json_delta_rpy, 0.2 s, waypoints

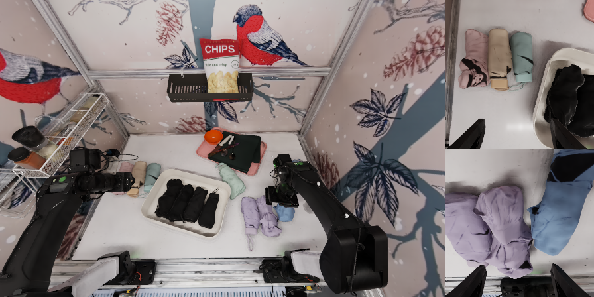R 216 -279 114, -3 3 -100, -9 -100 -3, 67. L 278 333 212, 52 0 -85, 0 -100 0, 67. Camera -53 -56 797, 64 0 -77, -1 -100 -1

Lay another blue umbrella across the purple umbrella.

{"right": {"position": {"x": 34.0, "y": -61.3, "z": -5.5}, "rotation": {"roll": -2.8, "pitch": -15.3, "yaw": -2.6}, "grip": 0.76}, "left": {"grip": 0.77}}
